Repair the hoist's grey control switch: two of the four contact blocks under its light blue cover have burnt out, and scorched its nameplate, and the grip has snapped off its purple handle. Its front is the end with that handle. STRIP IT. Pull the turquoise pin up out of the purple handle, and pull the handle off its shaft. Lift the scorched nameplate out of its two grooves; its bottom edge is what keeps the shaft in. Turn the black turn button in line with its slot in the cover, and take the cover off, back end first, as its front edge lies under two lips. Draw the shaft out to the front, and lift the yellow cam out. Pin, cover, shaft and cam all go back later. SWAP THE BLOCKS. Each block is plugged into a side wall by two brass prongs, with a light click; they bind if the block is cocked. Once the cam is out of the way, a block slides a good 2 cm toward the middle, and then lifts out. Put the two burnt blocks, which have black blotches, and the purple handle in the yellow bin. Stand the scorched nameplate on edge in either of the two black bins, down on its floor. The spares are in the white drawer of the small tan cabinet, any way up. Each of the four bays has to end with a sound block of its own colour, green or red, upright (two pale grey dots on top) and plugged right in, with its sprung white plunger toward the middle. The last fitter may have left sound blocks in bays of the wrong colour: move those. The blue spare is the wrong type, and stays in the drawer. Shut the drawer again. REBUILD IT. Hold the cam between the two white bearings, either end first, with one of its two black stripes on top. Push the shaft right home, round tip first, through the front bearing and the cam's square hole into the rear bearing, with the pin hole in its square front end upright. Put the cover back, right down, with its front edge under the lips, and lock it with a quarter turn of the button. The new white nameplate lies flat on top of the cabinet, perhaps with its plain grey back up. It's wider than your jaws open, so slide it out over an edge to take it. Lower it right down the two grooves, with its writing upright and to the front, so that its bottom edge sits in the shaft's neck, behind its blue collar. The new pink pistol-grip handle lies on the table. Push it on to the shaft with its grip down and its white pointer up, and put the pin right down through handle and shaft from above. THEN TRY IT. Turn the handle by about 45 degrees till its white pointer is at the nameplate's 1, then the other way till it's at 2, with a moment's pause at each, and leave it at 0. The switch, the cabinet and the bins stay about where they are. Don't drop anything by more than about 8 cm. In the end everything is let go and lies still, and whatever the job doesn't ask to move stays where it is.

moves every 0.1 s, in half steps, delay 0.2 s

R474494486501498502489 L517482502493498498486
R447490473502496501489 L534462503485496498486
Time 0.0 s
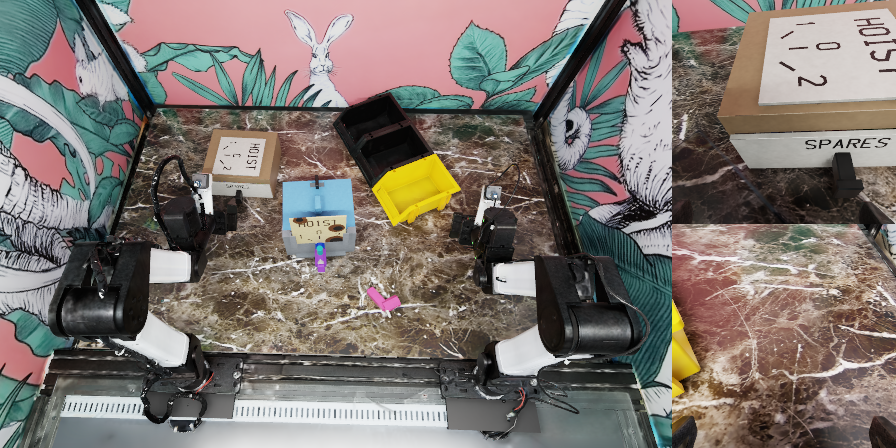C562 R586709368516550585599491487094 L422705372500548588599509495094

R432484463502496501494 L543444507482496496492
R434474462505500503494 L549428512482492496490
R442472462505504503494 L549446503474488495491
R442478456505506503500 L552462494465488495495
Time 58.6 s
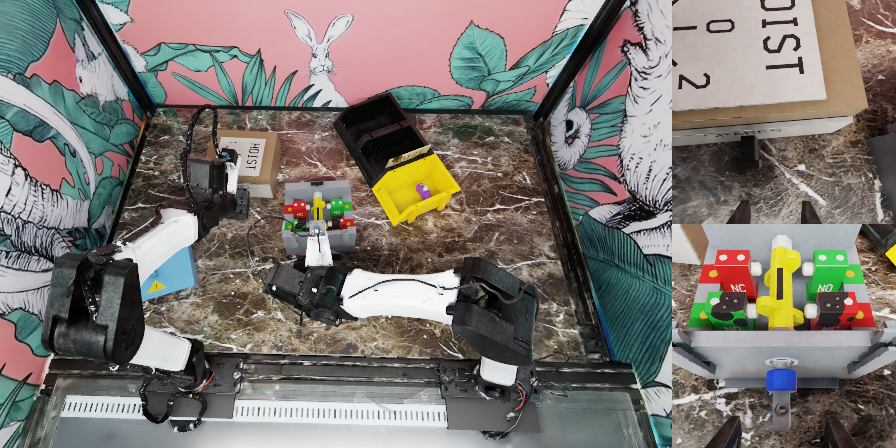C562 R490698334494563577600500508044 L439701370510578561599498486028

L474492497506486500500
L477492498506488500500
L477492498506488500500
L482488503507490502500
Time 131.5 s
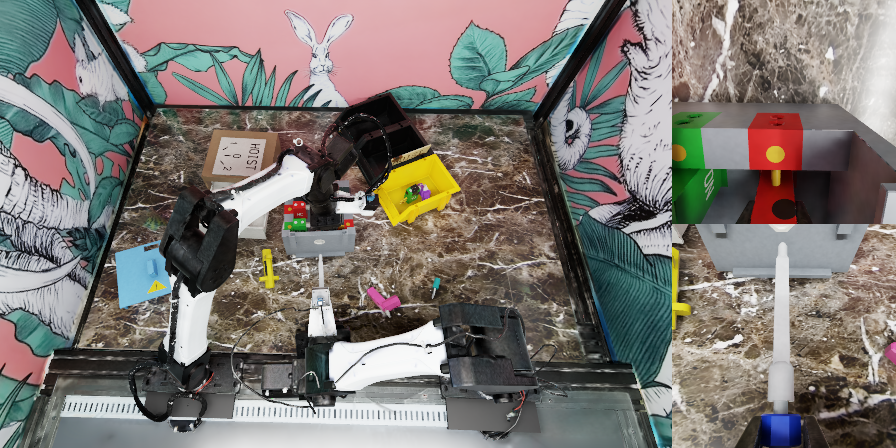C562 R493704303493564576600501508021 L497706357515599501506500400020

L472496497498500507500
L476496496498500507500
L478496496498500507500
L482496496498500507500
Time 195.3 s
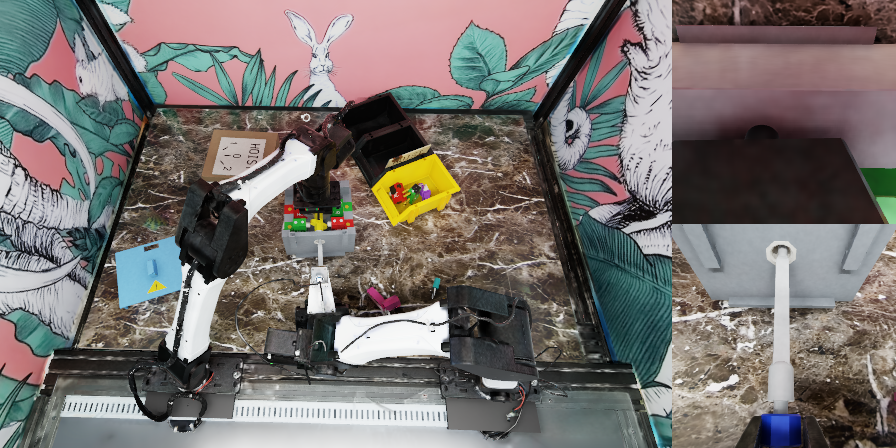C562 R492704313493564576600500508021 L487705360502600495600499506020

R496498518
R498498517
R499498519
R499498519
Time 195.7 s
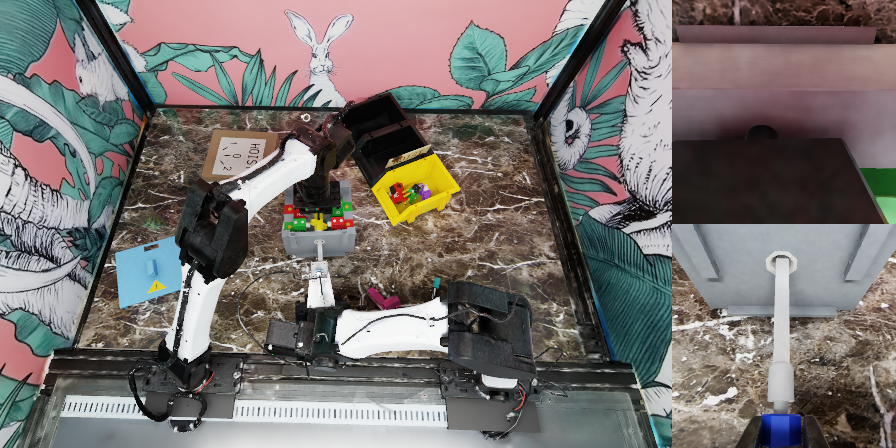C562 R492704317493564577600500509021 L487705360502600495600499506020

R499498519
R499498519502500499490
R499498519
R499498519
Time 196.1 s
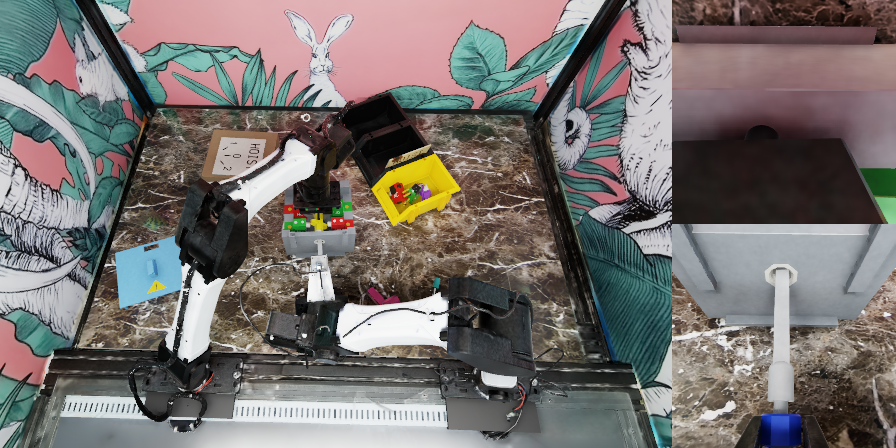C562 R491704319493564577600500509021 L487705360502600495600499506020

R497498519
R497498519
R497498519
R498498521
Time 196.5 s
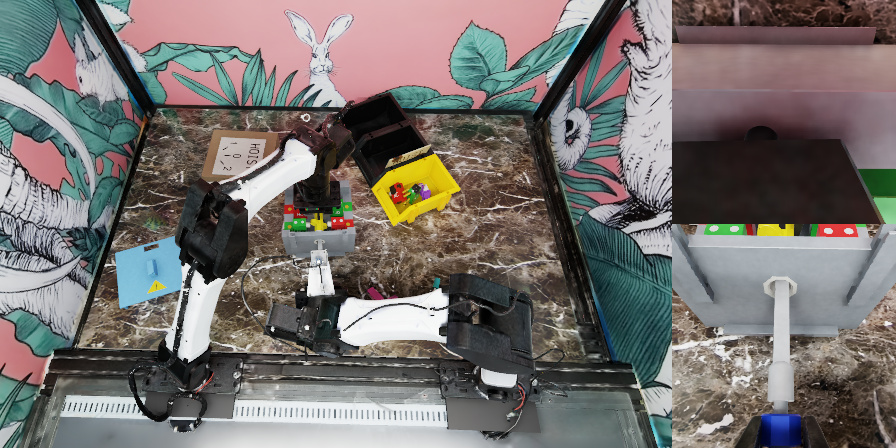C562 R491704322493564577600500509021 L487705360502600496600499506020

R498498521
R496498522
R496498522
R496498524
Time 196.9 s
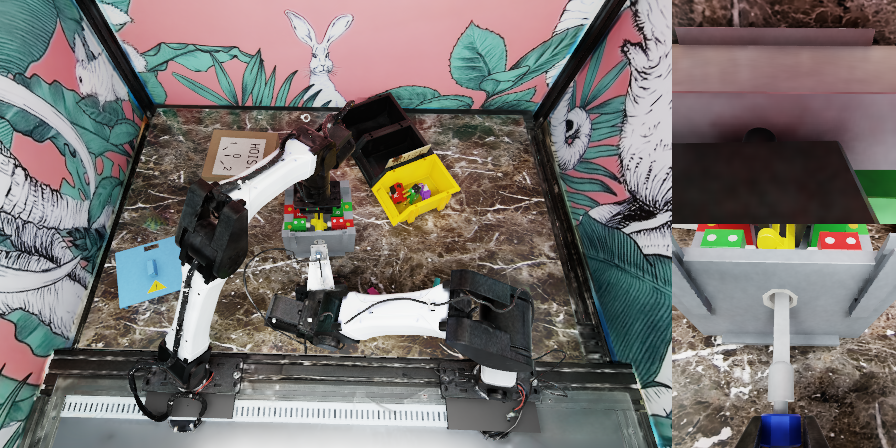C562 R491704325493564577600500509021 L487705360502600496600498506020

R496500524
R496500524
R496500524
R497500526
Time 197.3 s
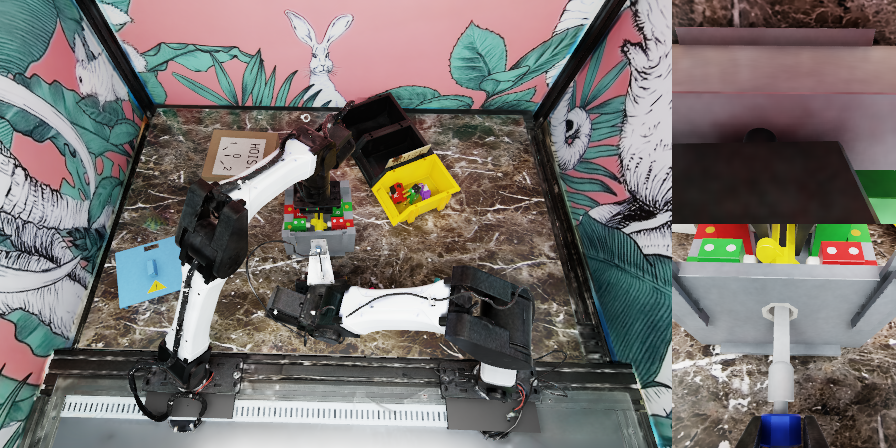C562 R491704327493564576600500509021 L487705360502600496600499506020

R497500526
R495500526
R495500526
R495500528
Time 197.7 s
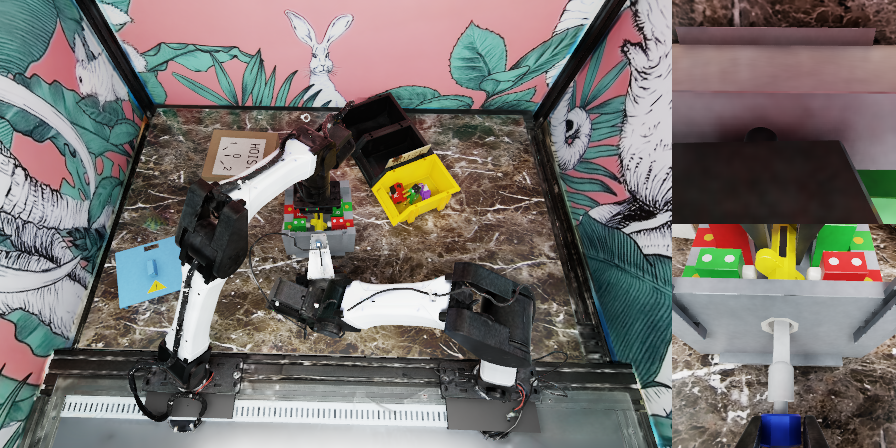C562 R491704330492564576600500510021 L487705360502600496600499506020

R495500528
R496500530504504501490
R495500535504504501490
R494500539504504501490
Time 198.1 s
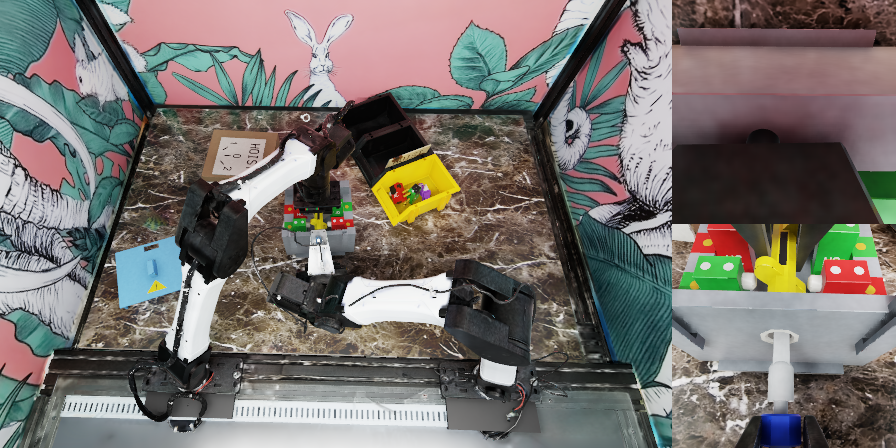C562 R491704332492565576599500511021 L487705360501600496600499507020

R493500541504504501490
R500500500500500500490
R500500500
hold
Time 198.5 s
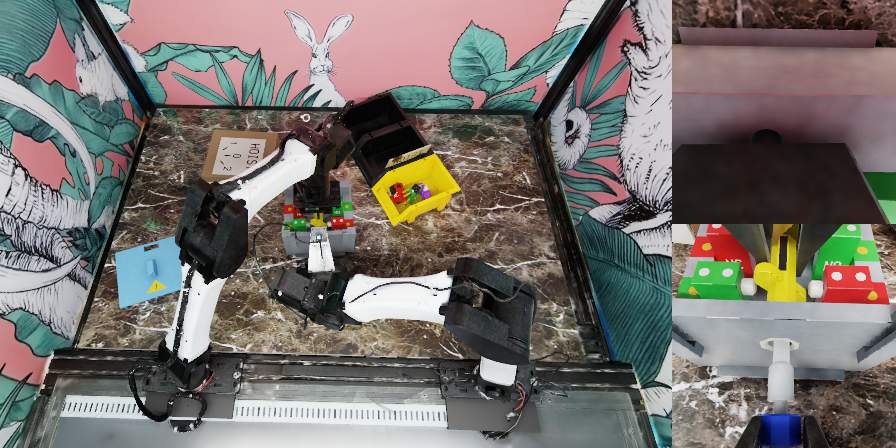C562 R491704333491565576599501511021 L487705360501600496600499507020

hold
L500500500
L500498500500500500490
L498498501500500500514
L498498501500500500512
L500498500500500500510
L502498506
L502498508
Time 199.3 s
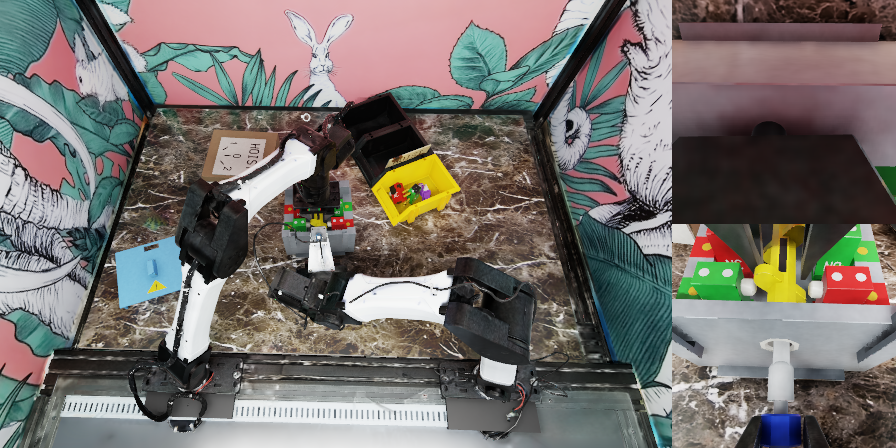C562 R491704333491565576599501511021 L486705359501600494600500506031

L503498510
L503498510
L503498510
L503498510
L502498508
L502498506
L501498504
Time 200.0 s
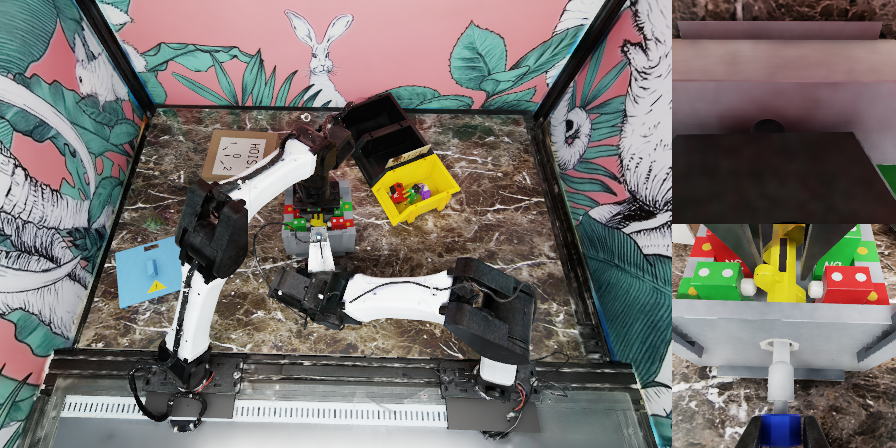C562 R491704333491565576599501511021 L487705360501600495600499506031

hold
hold
R498502501502504499490
R496502501502508499490
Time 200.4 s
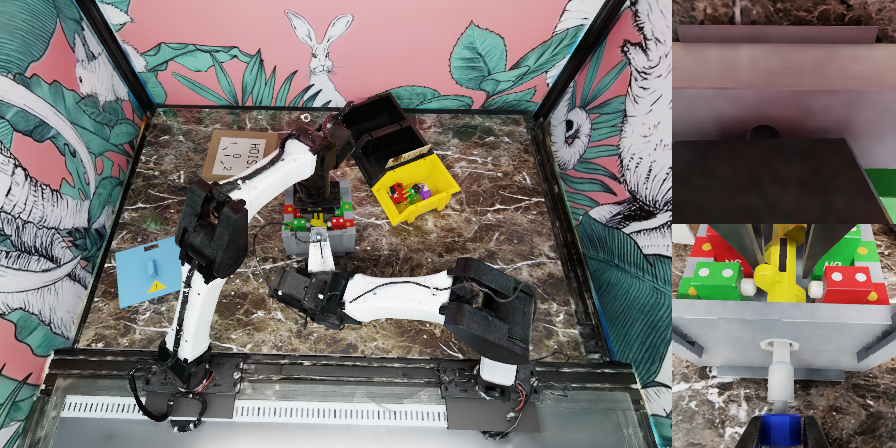C562 R491704333491565576599501511021 L487705360502600495600499507031

R496502501502508499490
R496500501501506498490
R497500505
R499500511
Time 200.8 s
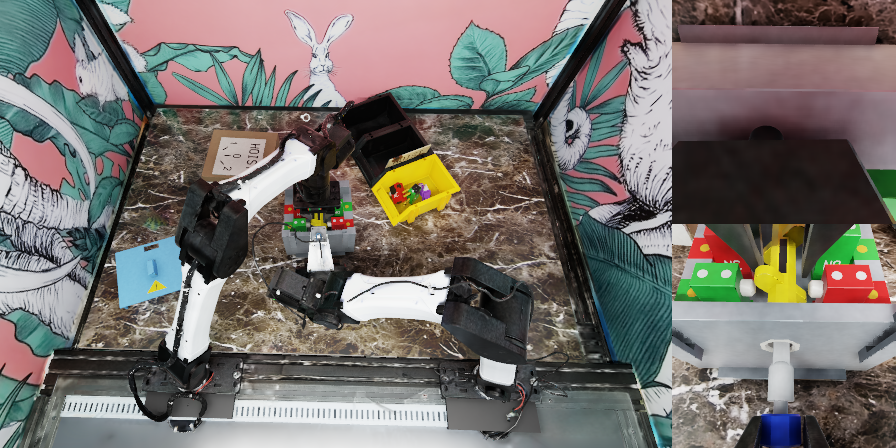C562 R490704333492565576600502509021 L487705360501600495600499507031

R498500517
R498498521
R497498526
R497500526
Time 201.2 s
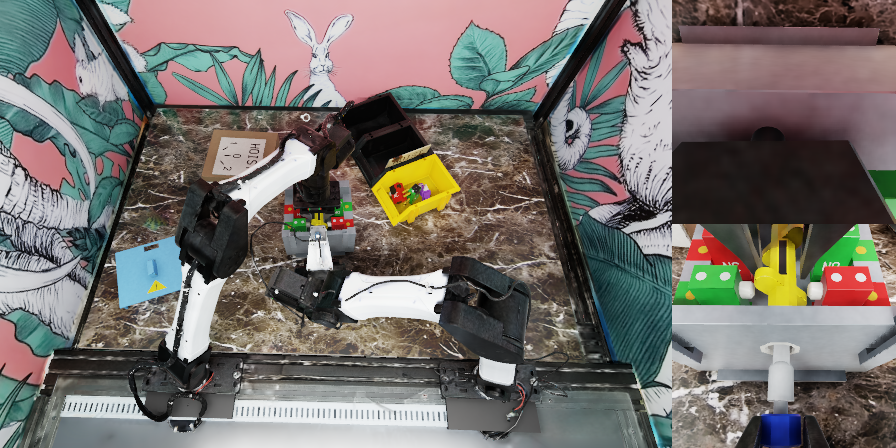C562 R490704334493565576600501508021 L487705360501600496600499507031

R498500523
R496500524502502499490
R497500526
R497500528
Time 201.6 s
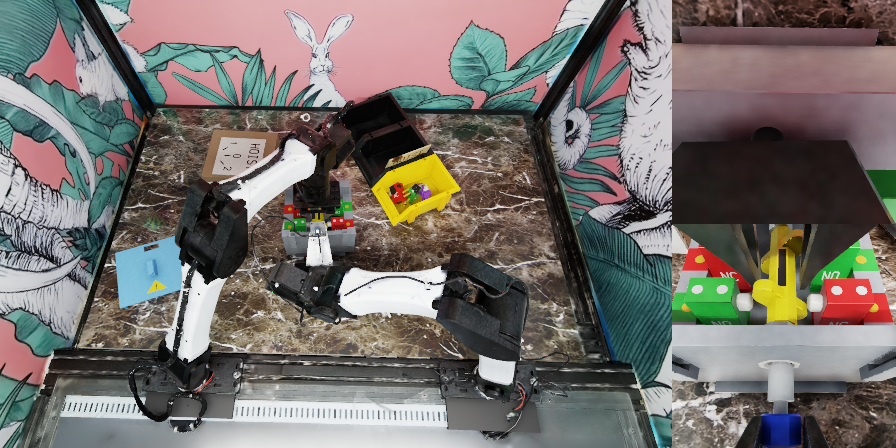C562 R490704337494565576600501508021 L487705360501600496600499507031

R498498532
R499498534
R500498529
R499498521
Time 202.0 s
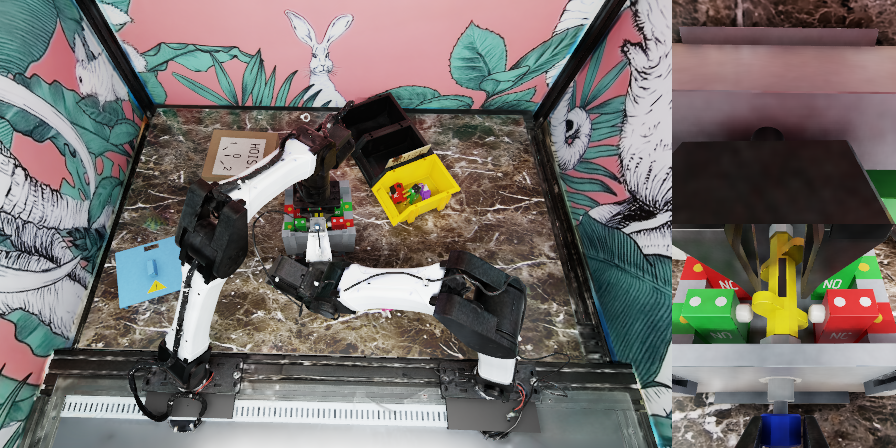C562 R490704340494565576600501507021 L487705360501600496600499507031

R498498517
R499496521504502501490
R501492527505504503490
R499490527507506504490
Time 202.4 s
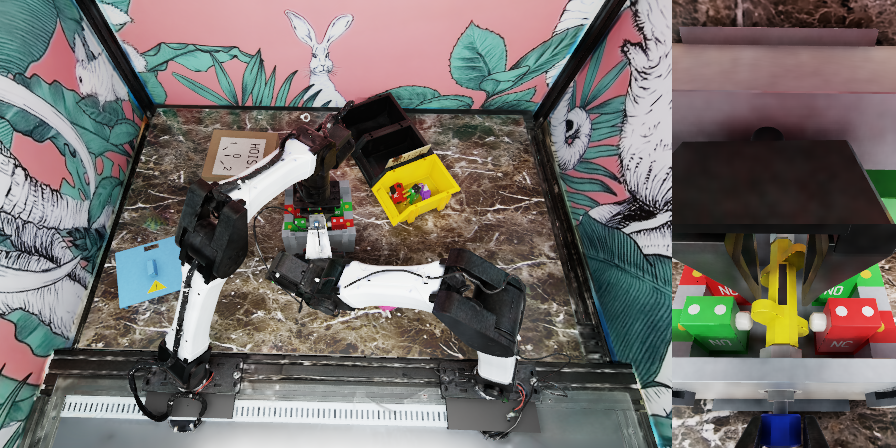C562 R490704340494564576600500508021 L487705360501600496600499507031

R499490527507506504490
R499490527507506502490
R501490527507506502490
R501490527507506502490
R501490527507506502490
R501490527507504502490
R501490525505504505490
R502490514505504503490
R500500500500500500490
hold
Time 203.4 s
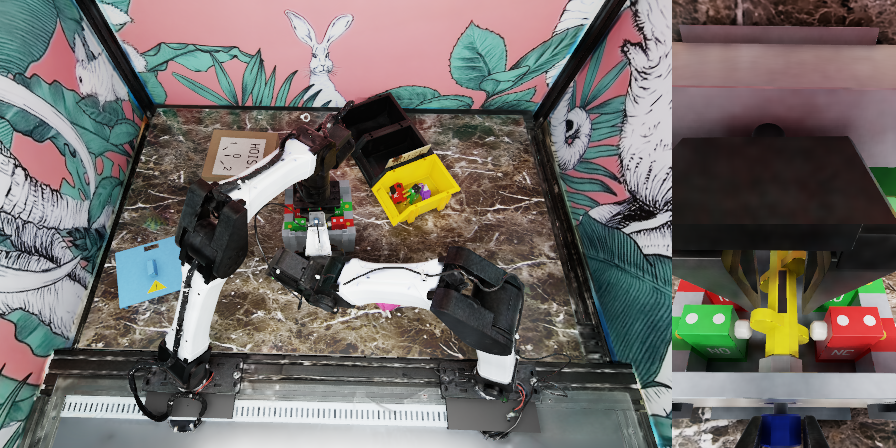C562 R490704342494564577600500508021 L487705360501600496600499507031

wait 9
L500470500
L498440501
L498430499
L488428495500504500500
L476432490499508502500
R501500502 L455440502504516501505
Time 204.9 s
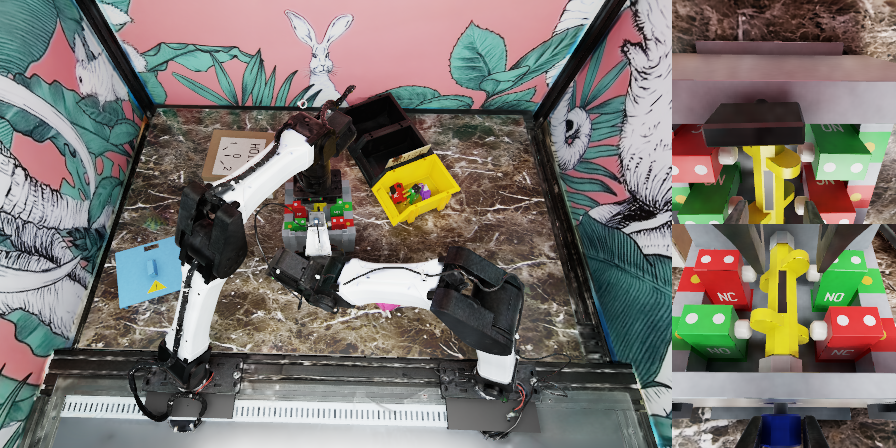C562 R490704342494564577600500508021 L488696363504600500600496507031

R501500504 L436446515514524496505
R499500504 L432462518514526496500
R499500504 L427476522516530500500
R499500504 L434490531521534501500
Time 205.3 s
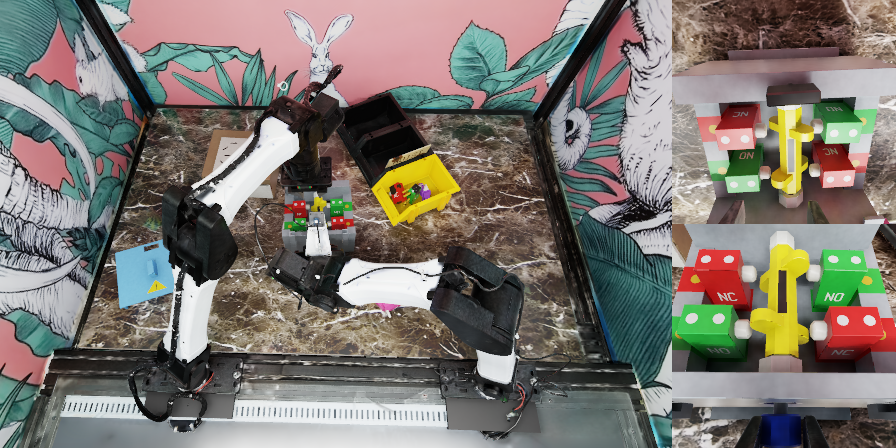C562 R490704342494564577600500508021 L481685364506600503600494502035

R499500504 L439502527519534501500
R499500504500500500515 L433502529521536502505
R499500504500500500515 L430498532526538503505
R499500504500500500514 L431500529526536505500
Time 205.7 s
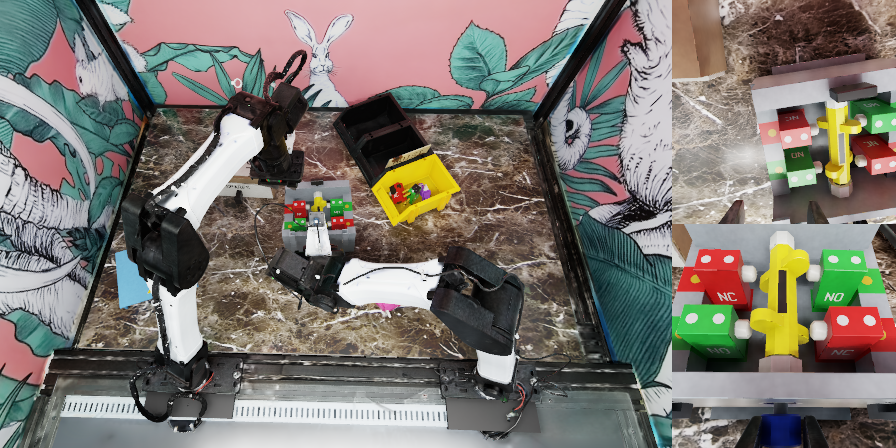C562 R490704342494564577600500508021 L469681366507599510599494489036

R489500491 L428502526525536508500
R489500491 L427504522524538510500
R489500491 L426508518522538513500
R490490478 L423512513521538515505
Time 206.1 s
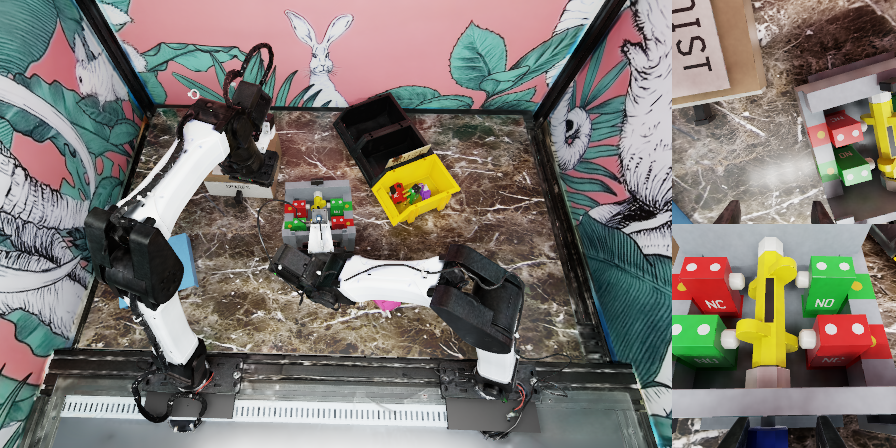C562 R491704344496564577600499506035 L455679368507598519597498475039

R491478467 L424514508519538518505
R495468458 L422516505517540518500
R498472461 L448514508514532515500
R505466459 L449516504510532514500
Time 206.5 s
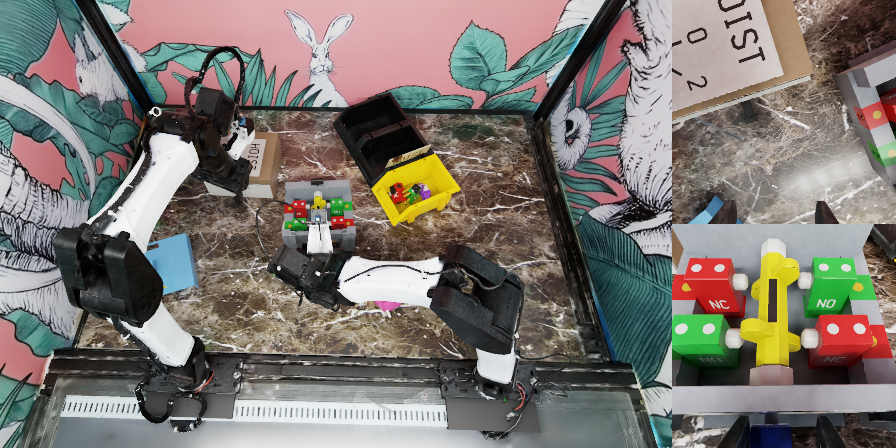C562 R490703343496563577600499506035 L441679367504597526592506462044

R509456458 L445520496507532517500
R508448452 L430526486505534519500
R505452459 L448522491504526514500
R509466471 L451520486502530514505
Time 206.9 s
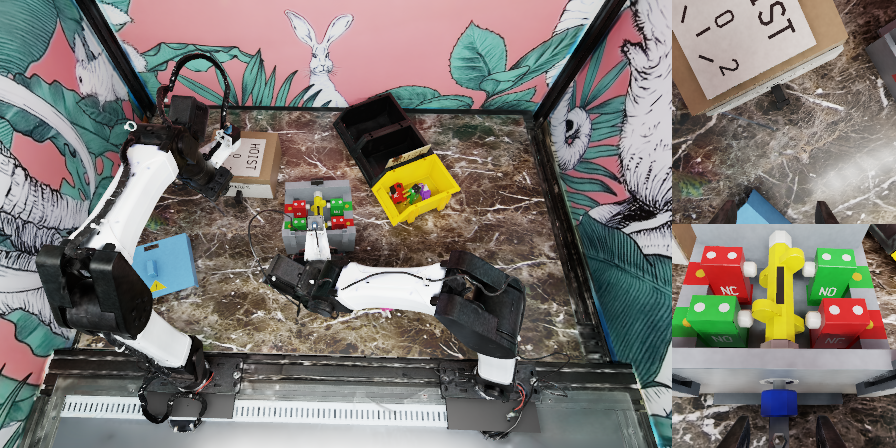C562 R490701338496564577600498507035 L431680365501596528586514451044

R514480482 L450522483498532515505
R513486486 L435532468495534518500
R511484487 L455526479495528514500
R509484487 L459528472491530513500
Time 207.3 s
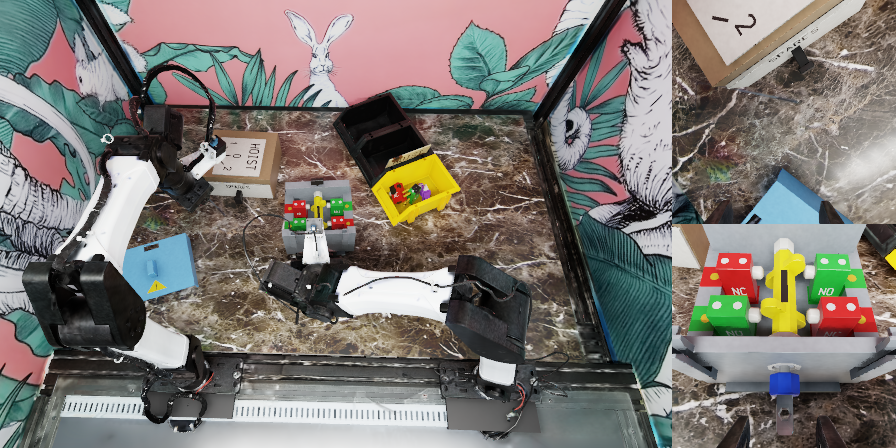C562 R489698336495563577600499507035 L420681360496596528579520442048

R507486488 L456530466489532511500
R503492489 L443538451482534511500
R504500493 L444540441480536510505
R503506495 L454540436477540506505
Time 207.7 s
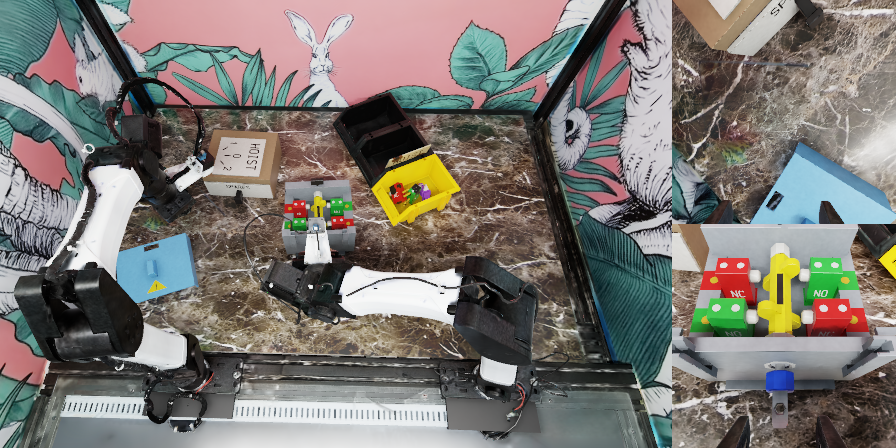C562 R490696335495563577600500507035 L412683355493597525570523432048

R501506498 L462540436476538504500
R502506499 L465542431473540501500
R502506499 L473544431472538497500
R500506500 L478542434474536495500
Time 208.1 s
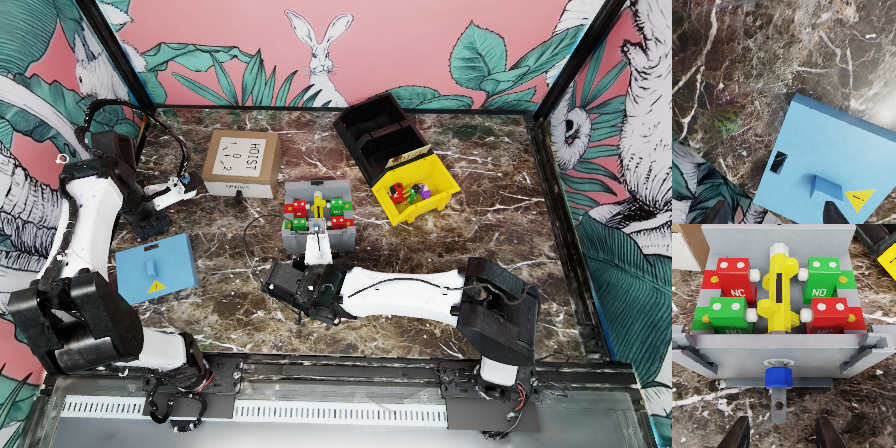C562 R490695334495564577600500507035 L402686345490598517559519422053

R500506500 L491536451479530493500
R500506500 L497536459483528492507
R500506500 L503538464485524490507
R500506500 L503540464485520490500
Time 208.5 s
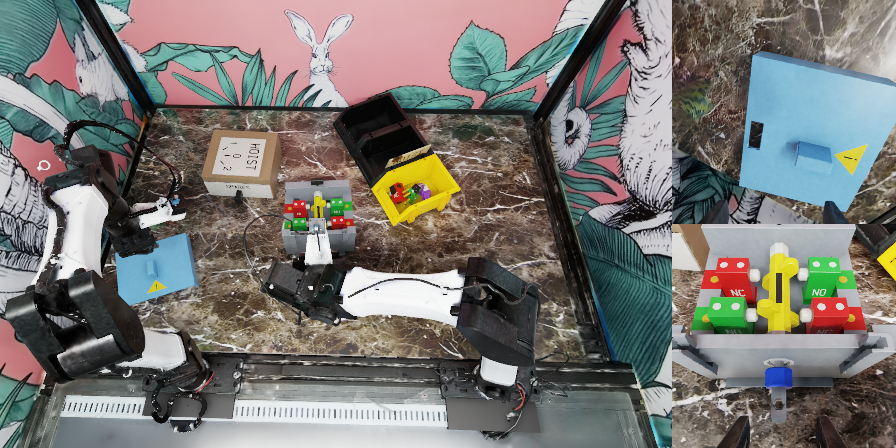C562 R490695334495564577600500507035 L396689337491599508549511413054

R500506500 L504538470487518489500
R500504500 L508534475489516489500
L508532477491514488500
L510532476491512488500
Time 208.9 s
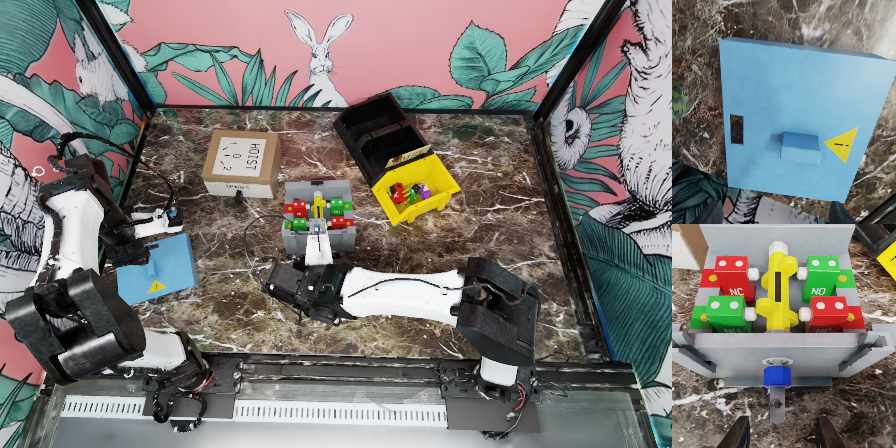C562 R491696334495564577600499507035 L395691333492600504542507409059

L510532476489512489500
L511532478491512488500
L512528482491510490500
L513526486493508489500
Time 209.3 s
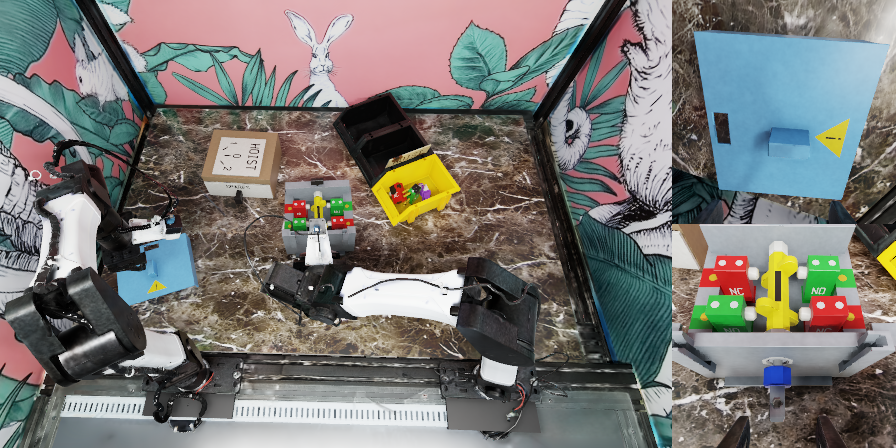C562 R491696334495564577600499507035 L394693330493600501538504408059

L514524492493506489500
L514522492493504489500
L514522492493502489500
L514522492493502489500
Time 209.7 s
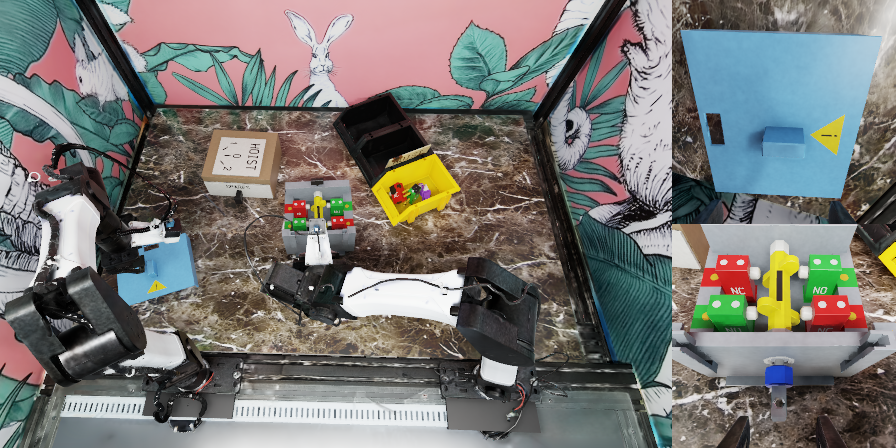C562 R490696334495564577600500507035 L393694329494600500535503406059

L512522492494502491500
L511518495496502493500
L506512498
L502504501
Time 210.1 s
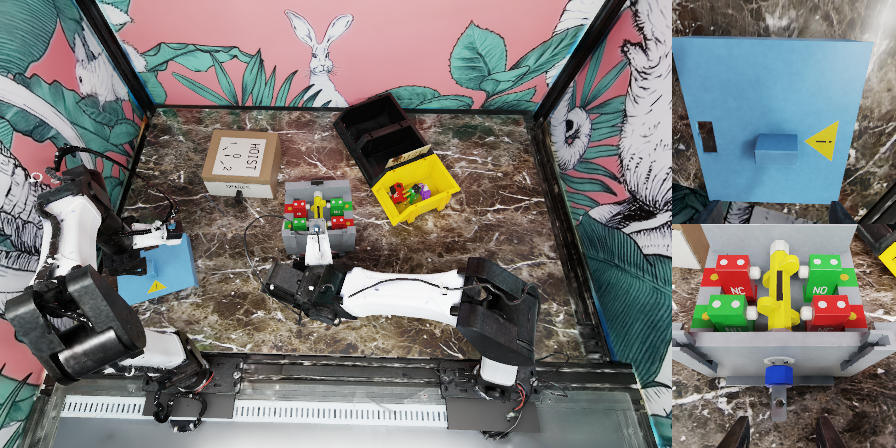C562 R490696334495564577600500507035 L395695328496600499535500406059

hold
hold
hold
L494520508
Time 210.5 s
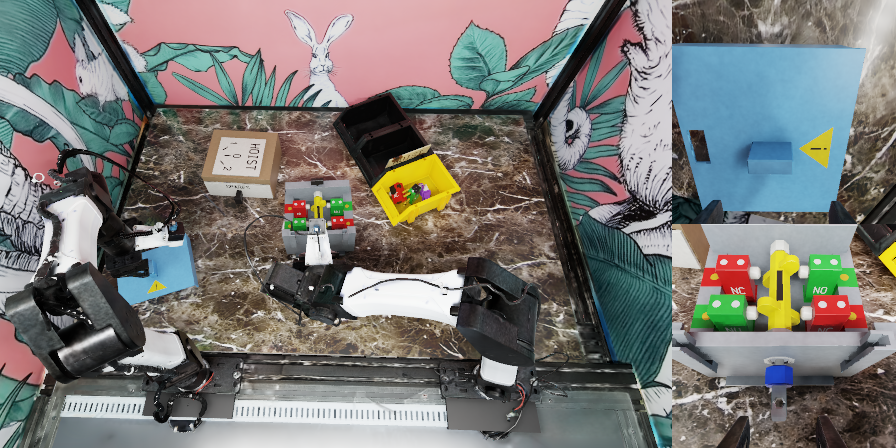C562 R490696334495564577600500507035 L396696328498600498534499406059

L489536513
L489536513
L491530513
L492522510505500505500
L496524507
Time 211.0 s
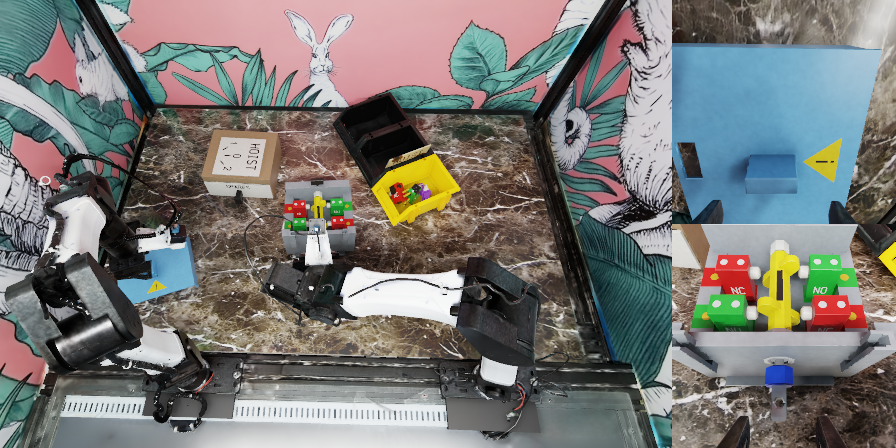C562 R490696334495564577600500507035 L395701329499600497534497406059

L495526505
L494518508
L494516508
L495514505
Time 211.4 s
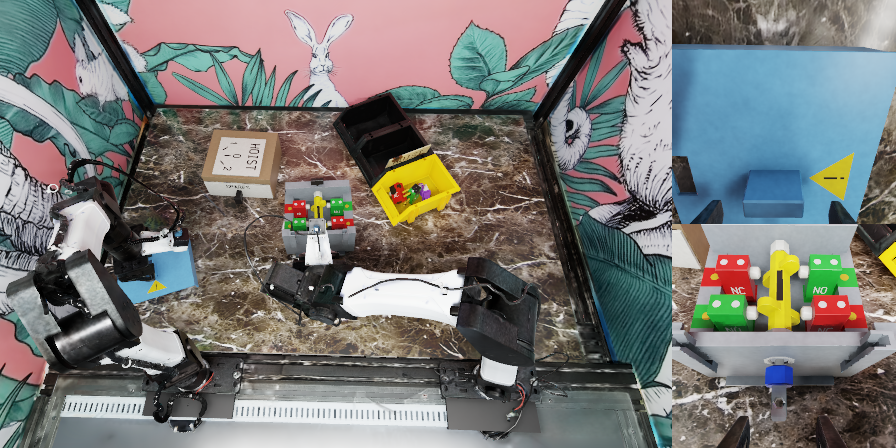C562 R490696334495564577600500507035 L395705329499600498534498406059

L497516503
L497512503
L498514501498500501500
L498514499
